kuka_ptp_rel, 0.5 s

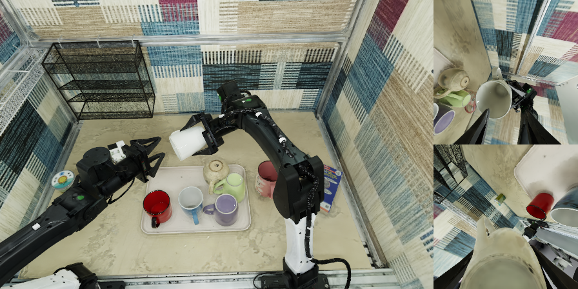R joints 23 112 112 -61 -54 79, 362 -3 263, -6 86 -51, -68 -41 -61, 79. L joints -33 60 45 7 6 -98, 311 81 297, 76 -63 -15, 23 4 97, 56. Camera -152 -79 870, 63 -1 -77, -3 -100 -2

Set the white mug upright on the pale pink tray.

R: PTP_REL {A1 0.10, A2 0.03, A3 0.43, A4 -0.19, A5 0.31, A6 0.25}
R: GRIP(38.4)
L: PTP_REL {A1 0.16, A2 0.15, A3 0.05, A4 0.24, A5 0.23, A6 -0.07}
